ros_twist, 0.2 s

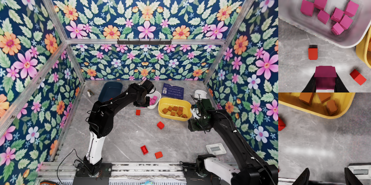R 204 -285 143, 26 2 -96, 10 -99 1, 60. L 374 24 130, 30 -11 -95, -10 -99 8, 31. Camera -152 50 875, 65 0 -76, 0 -100 0

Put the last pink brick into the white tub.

right_twist: {linear: {x: -0.001, y: 0.001, z: 0.001}, angular: {x: 0.00, y: 0.00, z: 0.00}}
right_gripper: {position: 0.060}
left_twist: {linear: {x: 0.136, y: -0.024, z: -0.020}, angular: {x: -0.06, y: -0.33, z: -0.32}}
left_gripper: {position: 0.000}
